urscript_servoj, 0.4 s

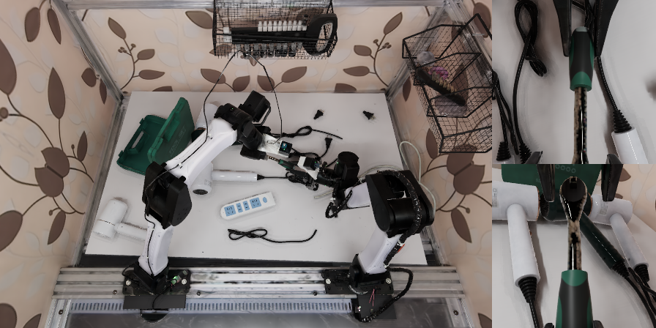R joints 7 106 30 56 -56 -31, 348 -118 98, 41 89 -18, 90 -36 25, 20. L joints -38 123 118 -64 18 75, 370 -33 160, 9 -44 -89, -90 35 -26, 37. Camera -91 20 946, 47 1 -88, 0 -100 -2
servoj([0.1304, 1.8506, 0.5298, 0.9830, -0.9858, -0.5438]) # right
rq_move(200) # right
servoj([-0.6552, 2.1529, 2.0509, -1.1107, 0.3076, 1.3011]) # left
rq_move(152) # left

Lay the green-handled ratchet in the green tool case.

rq_move(255) # right
servoj([-0.6750, 2.1907, 2.0141, -1.0423, 0.2996, 1.2773]) # left
rq_move(150) # left
